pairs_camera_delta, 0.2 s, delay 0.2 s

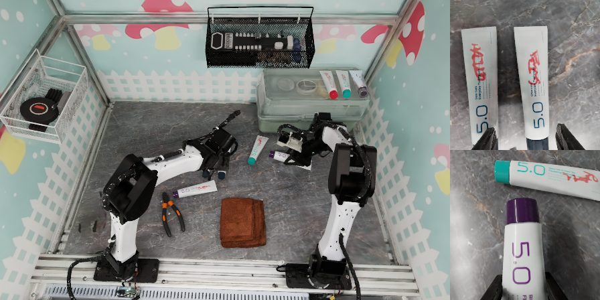R 245 33 1079, -57 35 74, 28 -76 58, 35. L -28 44 1052, 9 9 99, 99 8 -10, 48. Camera 970, 0 -56 -83

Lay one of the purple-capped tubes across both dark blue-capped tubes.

R: position x=-63 y=-17 z=-22 rotation rx=+0.3 ry=-1.5 rz=-1.4 grip=-15 | L: position x=-19 y=+2 z=-33 rotation rx=+3.2 ry=+13.3 rz=+10.3 grip=+1
